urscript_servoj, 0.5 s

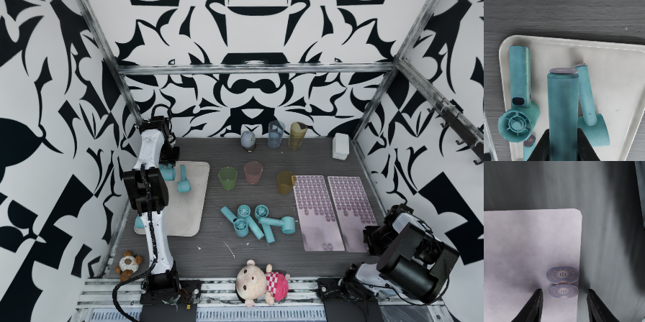R joints -41 78 36 -48 0 50, 138 -430 17, -1 0 -100, -100 3 1, 41. L joints 7 133 130 -78 -1 7, 482 372 116, 14 4 -99, 2 -100 -3, 22. Camera -119 66 887, 62 -1 -78, -1 -100 0
servoj([-0.7224, 1.3612, 0.6271, -0.8386, 0.0008, 0.8682]) # right
rq_move(139) # right
servoj([0.1267, 2.3255, 2.2737, -1.3561, -0.0104, 0.1224]) # left
rq_move(192) # left

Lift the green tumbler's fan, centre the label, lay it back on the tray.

rq_move(138) # right
servoj([0.1596, 2.3630, 2.2801, -1.3313, 0.0006, 0.1454]) # left
rq_move(226) # left
